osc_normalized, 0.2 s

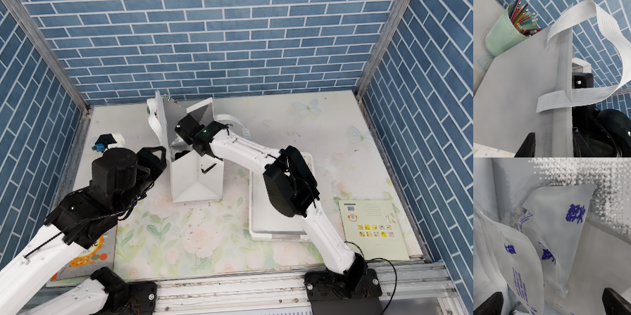R 364 106 68, 12 35 -93, 15 -93 -33, 87. L 281 159 293, 86 -26 -43, 18 -65 74, 33. Camera -113 -20 860, 55 -2 -83, -6 -100 -1

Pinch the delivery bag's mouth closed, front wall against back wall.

[0.000, 0.000, 0.000, 0.000, 0.000, 0.000, -0.90, 0.006, -0.004, -0.015, 0.013, 0.012, -0.003, 0.28]
